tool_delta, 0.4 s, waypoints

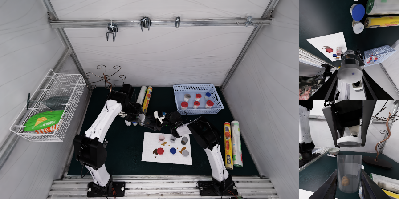R -27 766 425, -99 -11 -7, -7 -6 100, 45. L -60 701 419, 46 88 8, 19 -19 96, 53. Camera 905, -1 78 62, 100 1 0

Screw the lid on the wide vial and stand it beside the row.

R501500500500500500487 L498502503499500500494
